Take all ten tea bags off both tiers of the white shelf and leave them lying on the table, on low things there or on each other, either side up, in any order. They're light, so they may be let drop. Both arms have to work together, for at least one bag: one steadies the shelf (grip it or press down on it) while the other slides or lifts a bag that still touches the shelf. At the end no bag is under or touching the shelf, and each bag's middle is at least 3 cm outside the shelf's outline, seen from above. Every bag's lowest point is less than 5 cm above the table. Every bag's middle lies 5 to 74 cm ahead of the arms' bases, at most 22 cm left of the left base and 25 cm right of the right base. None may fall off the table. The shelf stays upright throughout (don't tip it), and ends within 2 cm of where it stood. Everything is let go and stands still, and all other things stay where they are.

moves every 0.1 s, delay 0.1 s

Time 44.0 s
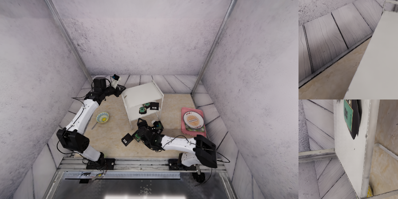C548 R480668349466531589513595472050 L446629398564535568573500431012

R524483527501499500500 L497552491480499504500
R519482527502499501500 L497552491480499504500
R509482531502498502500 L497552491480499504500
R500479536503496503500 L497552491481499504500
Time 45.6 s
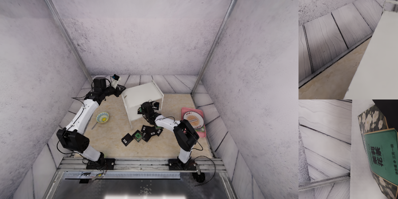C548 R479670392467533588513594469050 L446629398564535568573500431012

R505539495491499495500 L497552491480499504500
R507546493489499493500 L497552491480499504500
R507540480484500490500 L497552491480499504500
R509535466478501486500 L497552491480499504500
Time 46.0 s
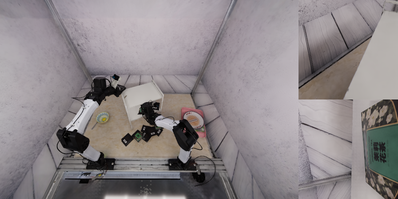C548 R479671393466532588512595470050 L446629398564535568573500431012

R511535453478501486500 L497552491480499504500
R514536442479500485500 L497552491480499504500
R517536441482500486500 L497552491480499504500
R519529444487501489500 L497552491480499504500
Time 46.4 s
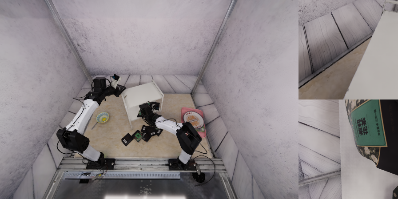C548 R478671381467542585516591461050 L446629398564535568573500431012

R519521447491502492500 L497552491480499504500
R519516449494502494500 L497552491480499504500
R519500453500502497500 L497552491480499504500
R519484458506502501500 L497552491480499504500
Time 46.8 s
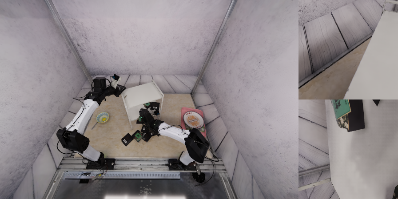C548 R480671366467544584517590460050 L446629398564535568573500431012

R519477468510501498500 L497552491481499504500
R516466480514500497500 L497552491480499504500
R515466488516498491500 L497552491480499504500
R513473490516496485500 L497552491480499504500
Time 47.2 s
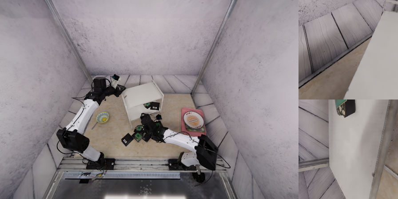C548 R483666357466538586523592468050 L446629398564535568573500431012

R510481493521489467500 L497552491480499504500
R508485497525483451500 L497552491480499504500
R507488499529479438500 L497552491480499504500
R506489499531476432500 L497552491480499504500
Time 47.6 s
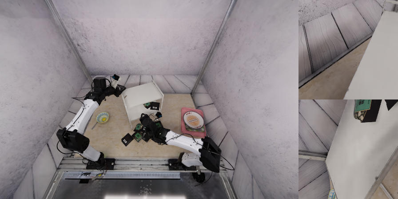C548 R484665355467536587560579491050 L446629398564535568573500431012

R505489499532474429500 L497552491480499504500
R505489499532473428500 L497552491480499504500
R505489499532473427500 L497552491480499504500
R505489499532473427500 L497552491480499504500
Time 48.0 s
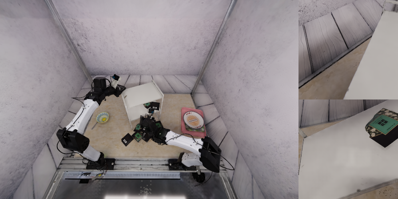C548 R484664355467535587594519528050 L446629398564535568573500431012

R505489499532473427500 L497552491480499504500
R505489499532473427500 L497552491480499504500
R512489502528478441500 L497552491480499504500
R519489506522483456500 L497552491480499504500
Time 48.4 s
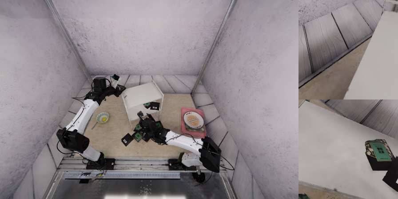C548 R484665355467535587570447548050 L446629398564535568573500431012

R523488507518487468500 L497552491480499504500
R523485507516488475500 L497552491480499504500
R520484505515488478500 L497552491480499504500
R519486504514488479500 L497552491480499504500
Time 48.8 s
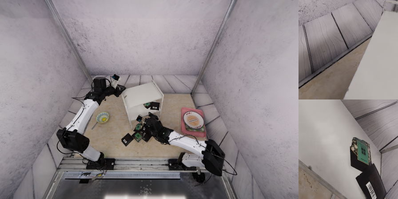C548 R493665358469535588542422546050 L446629398564535568573500431012

R518487505514488480500 L497552491480499504500
R518487504514488480500 L497552491480499504500
R518487504514488480500 L497552491480499504500
R517486504514488480500 L497552491480499504500
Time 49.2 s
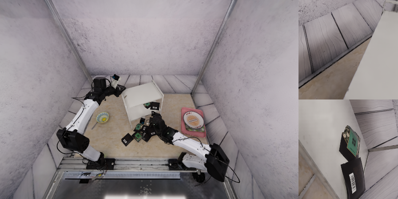C548 R500666360470534589518410541050 L446629398564535568573500431012

R514486505514488480500 L497552491480499504500
R512487505514488480500 L497552491480499504500
R504487508511489486500 L497552491480499504500
R498487510509491492500 L497552491480499504500
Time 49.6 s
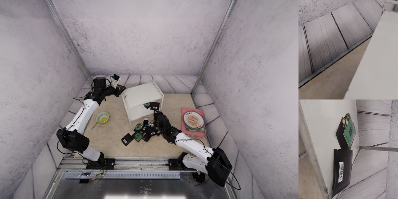C548 R506666363470534589493406533050 L446629398564535568573500431012

R493486511507493498500 L497552491480499504500
R491486511506495501500 L497552491480499504500
R491483510505496503500 L497552491480499504500
R492478510506497504500 L497552491480499504500
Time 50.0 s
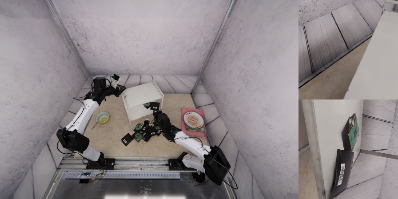C548 R505669366468535588485406532050 L446629398564535568573500431012

R492476511506497505500 L497552491480499504500
R493476512506497505500 L497552491480499504500
R494477509506498505500 L497552491480499504500
R495477506506498505500 L497552491480499504500
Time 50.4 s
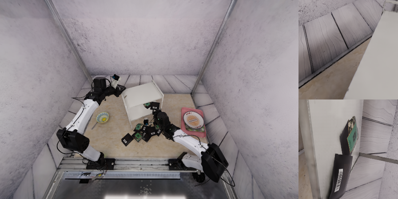C548 R504668369467535588484406531050 L446629398564535568573500431012

R496477504506498505500 L497552491480499504500
R496477503505498505500 L497552491480499504500
R496478503505499505500 L497552491480499504500
R497478503505499506500 L497552491480499504500
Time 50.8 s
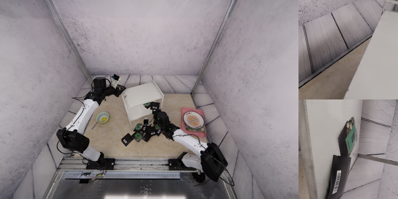C548 R503667369466534588484406530050 L446629398564535568573500431012

R498481503504499505500 L497552491480499504500
R499487501503500504500 L497552491480499504500
R499492500 L497552491480499504500
R500495499 L497552491480499504500
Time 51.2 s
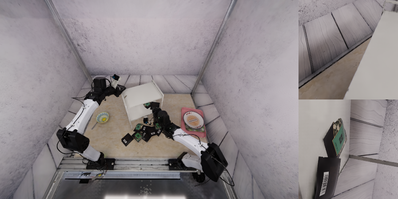C548 R503664370465530589487405527050 L446629398564535568573500431012

R500496499 L497552491480499504500
R500498499 L497552491480499504500
L497552491480499504500
L497552491480499504500
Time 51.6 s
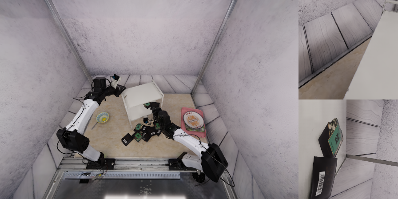C548 R503662370464529589488404526050 L446629398564535568573500431012

L497552491480499504500
L497552491480499504500
R507501513500506500500 L497552491480499504500
R514501526499512500500 L497552491480499504500
R513502539499514500500 L497552491480499504500
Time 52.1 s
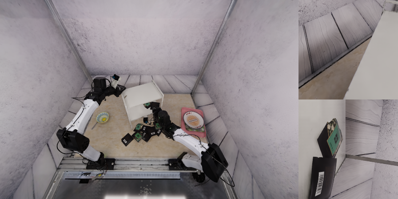C548 R503662372466528590490404526050 L446629398564535568573500431012

R511506547499514499500 L497552491480499504500
R508509545499512499500 L497552491480499504500
R503509543499508498500 L497552491480499504500
R499507543500505499500 L497552491480499504500
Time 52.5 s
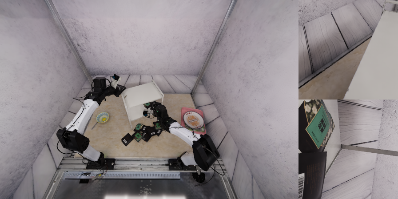C548 R505663386477529593493404528050 L446629398564535568573500431012

R496507545500503499500 L497552491480499504500
R493509545 L497552491480499504500
R495526529496500497500 L497552491480499504500
R498540513493499497500 L497552491480499504500
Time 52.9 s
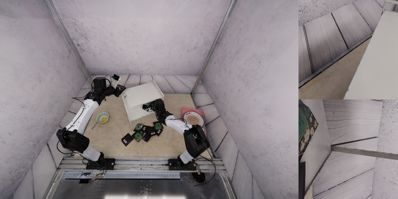C548 R504663399481528594495404528050 L446629398564535568573500431012

R500545502491499496500 L497552491480499504500
R503552496488499494500 L497552491480499504500
R505561492485499493500 L497552491480499504500
R506561490485499492500 L497552491480499504500
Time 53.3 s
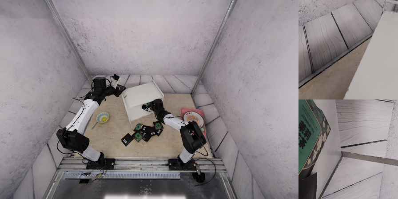C548 R504669400481532593493405531050 L446629398564535568573500431012

R502550478481500491500 L497552491480499504500
R499544465475500488500 L497552491480499504500
R498534460480500489500 L497552491480499504500
R497524457487499491500 L497552491480499504500
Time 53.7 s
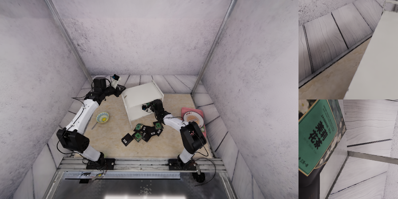C548 R502670396481538591492407537050 L446629398564535568573500431012

R502511472498500495500 L497552491480499504500
R508495488507503499500 L497552491480499504500
R513490512509507500500 L497552491480499504500
R516488528510510501500 L497552491480499504500
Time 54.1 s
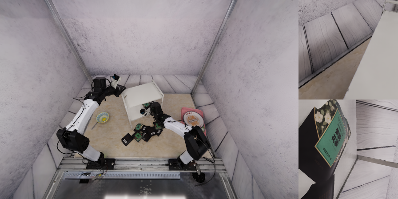C548 R500668390480536591492407535050 L446629398564535568573500431012

R517491534508511500500 L497552491480499504500
R513514527501509498500 L497552491480499504500
R508535515494505496500 L497552491480499504500
R505545506491502495500 L497552491480499504500
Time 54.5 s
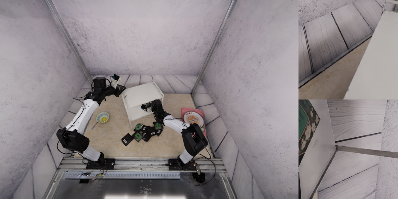C548 R504667397487530594497405530050 L446629398564535568573500431012

R506552500488501493500 L497552491480499504500
R508556494486501492500 L497552491480499504500
R504547478482501491500 L497552491480499504500
R500541464476501489500 L497552491480499504500
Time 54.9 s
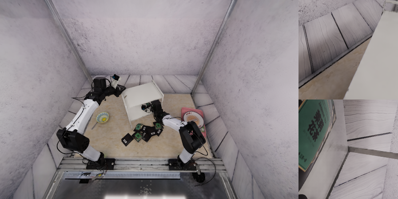C548 R504670398488532594497405532050 L446629398564535568573500431012

R500542451476501488500 L497552491480499504500
R498542442477500487500 L497552491480499504500
R501543443481500488500 L497552491480499504500
R511536446486502490500 L497552491480499504500
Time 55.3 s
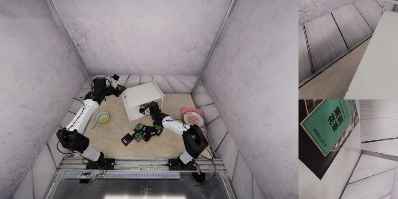C548 R499671386487543589494410542050 L446629398564535568573500431012

R518529448490503492500 L497552491480499504500
R520523450493503493500 L497552491480499504500
R519514459498503494500 L497552491480499504500
R517504467503503495500 L497552491480499504500
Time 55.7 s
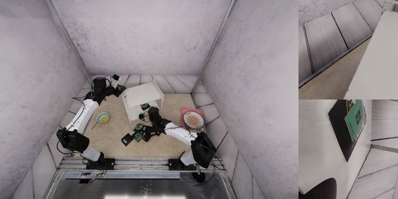C548 R501671372487544589494410544050 L446629398564535568573500431012

R513493475508502497500 L497552491480499504500
R509484479513500500500 L497552491480499504500
R505485482511492500500 L497552491480499504500
R502491483508485499500 L497552491480499504500
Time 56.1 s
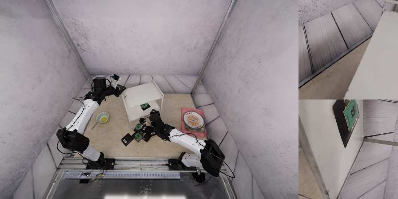C548 R502665364483534593496406534050 L446629398564535568573500431012

R494496489505481497500 L497552491480499504500
R486500495503479496500 L497552491480499504500
R484506503501484495500 L497552491481499504500
R485510507500489495500 L497552491480499504500
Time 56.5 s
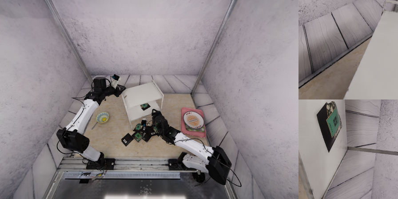C548 R501660362469528591493404527050 L446629398564535568573500431012

R488511509499493496500 L497552491480499504500
R490510510499495496500 L497552491480499504500
R493504510500497497500 L497552491480499504500
R493500510501498498500 L497552491480499504500
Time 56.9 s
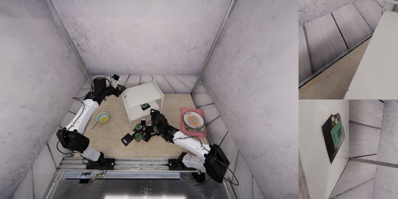C548 R499663364465529589490404527050 L446629398564535568573500431012

R493500510 L497552491480499504500
R494502510 L497552491480499504500
R496504507500499497500 L497552491480499504500
R498505505500499497500 L497552491480499504500
